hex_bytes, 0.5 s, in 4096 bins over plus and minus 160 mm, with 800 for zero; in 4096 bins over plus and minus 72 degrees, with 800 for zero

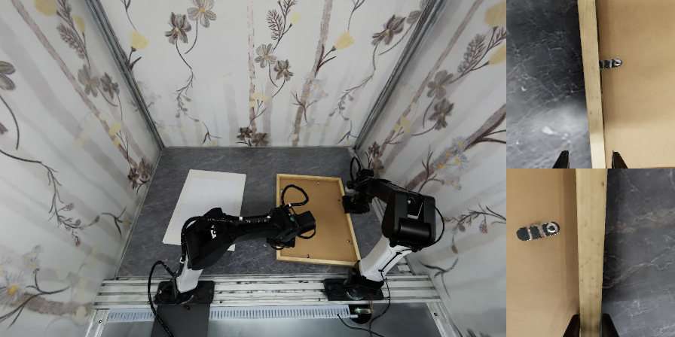R 448 852 456, 0 100 9, 100 0 -8, 13. L 111 816 309, 0 98 20, 99 3 -15, 30. Camera 880, 1 77 64, 100 -1 0

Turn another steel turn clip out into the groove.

800800800800800800FFF7F380A8308027FC808AF3
